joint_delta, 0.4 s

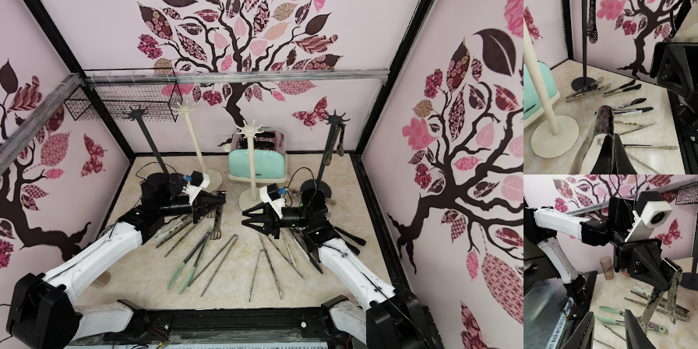R joints 21 67 39 29 -69 13, 217 -49 301, 0 100 0, 98 0 -20, 30. L joints -23 77 54 1 51 7, 294 34 270, 24 -94 -24, -95 -28 15, 3. Camera -108 -95 883, 64 0 -77, -2 -100 -2

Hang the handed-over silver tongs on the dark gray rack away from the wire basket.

R500500500500500500501 L466451463666573361497
